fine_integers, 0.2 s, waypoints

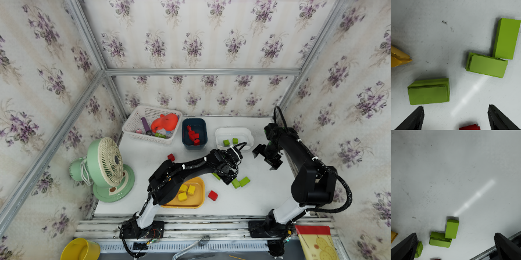R 292 -315 123, -1 0 -100, -75 -66 1, 89. L 243 -103 80, 17 -24 -96, -78 -63 2, 72. Camera -123 64 889, 64 -1 -77, -1 -100 1
29222,-31489,12346,28589,-12921,-219,8862,24299,-10324,8026,26818,-12784,3935,7165

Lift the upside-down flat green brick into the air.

28876,-32347,12449,28823,-12454,-117,8898,23091,-14607,9339,25444,-12816,5897,5622
